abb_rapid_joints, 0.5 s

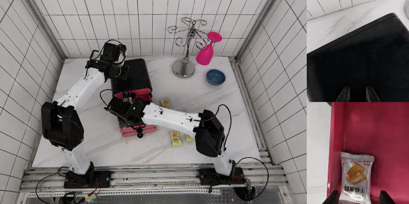R joints 64 120 105 -54 13 50, 243 122 121, 35 21 -91, 23 -96 -13, 52. L joints -18 104 93 -39 -1 -1, 469 149 201, 60 -19 -78, -31 -95 0, 22. Camera -109 22 884, 50 -2 -86, -3 -100 1
T_ROB_R: MoveAbsJ [64.3,120.3,104.7,-53.9,13.0,50.4], vmax, fine, tool0;
T_ROB_R: g_MoveTo 51.6;
T_ROB_L: MoveAbsJ [-18.3,104.3,93.3,-39.3,-0.6,-0.7], vmax, fine, tool0;
T_ROB_L: g_MoveTo 22.3;

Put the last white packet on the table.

T_ROB_R: MoveAbsJ [63.8,122.5,103.9,-51.2,12.6,49.9], vmax, fine, tool0;
T_ROB_R: g_MoveTo 52.7;
T_ROB_L: MoveAbsJ [-18.4,105.9,92.3,-40.4,-0.4,-0.5], vmax, fine, tool0;
T_ROB_L: g_MoveTo 21.7;
